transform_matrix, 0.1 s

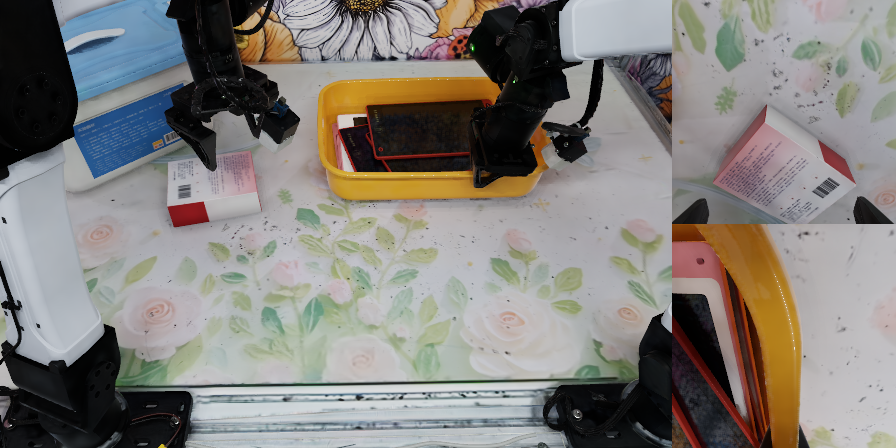R 322 -171 61, 15 11 -98, -99 -3 -15, 8. L 317 174 135, -3 -2 -100, -77 64 1, 82. Camera -196 42 547, 67 0 -75, -1 -100 -1
right matrix: 0.042 -0.988 0.148 0.322 -0.994 -0.026 0.107 -0.171 -0.102 -0.151 -0.983 0.061; gripper: 0.008
left matrix: -0.641 -0.767 -0.029 0.317 -0.767 0.642 -0.018 0.174 0.033 0.011 -0.999 0.135; gripper: 0.082

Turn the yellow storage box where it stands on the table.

right matrix: 0.041 -0.988 0.148 0.322 -0.994 -0.025 0.109 -0.171 -0.104 -0.151 -0.983 0.061; gripper: 0.001
left matrix: -0.641 -0.767 -0.035 0.317 -0.766 0.642 -0.017 0.174 0.036 0.016 -0.999 0.132; gripper: 0.081
